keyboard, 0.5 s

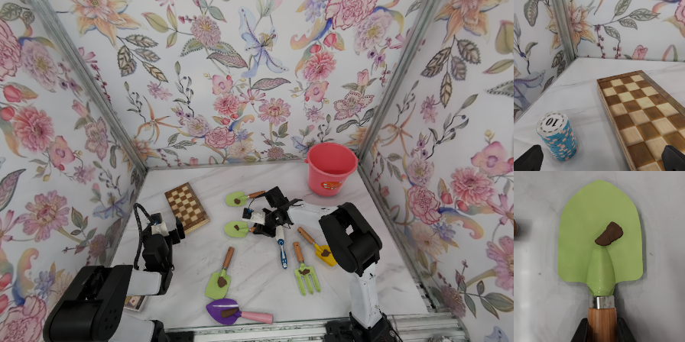R -30 806 417, -63 77 5, 9 1 100, 22. L -378 720 406, -33 21 92, 94 9 32, 94. Camera 822, -2 73 68, 100 3 0

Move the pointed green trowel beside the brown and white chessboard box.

R> a2 r19 s1 x22 L> a17 r13 s4 q3
